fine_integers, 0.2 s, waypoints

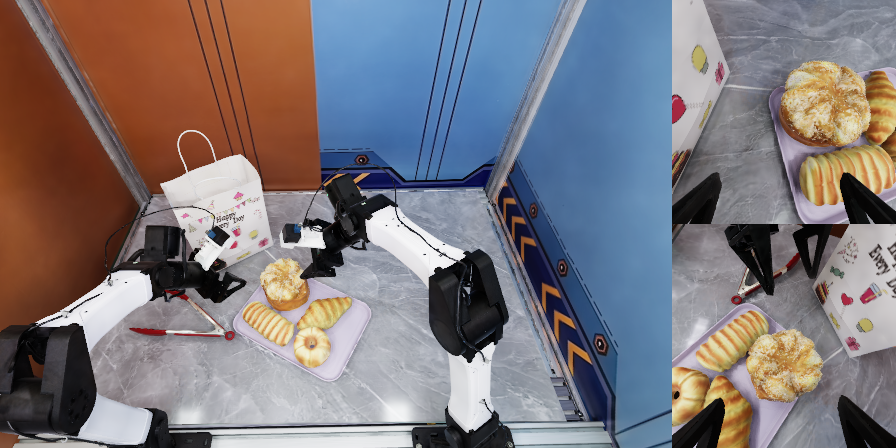R 352 18 186, 3 73 -69, 97 16 21, 85. L 350 197 129, 46 -57 -68, -70 -70 11, 84. Camera -141 -59 863, 66 0 -75, -2 -100 -1
35152,1817,18633,-15471,-19967,-8814,8494,34975,19677,12873,23900,-9262,9667,8372

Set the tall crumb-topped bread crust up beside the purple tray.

36958,896,14007,-13704,-20206,-9027,8396,32589,17558,10010,21664,-10337,8807,8399
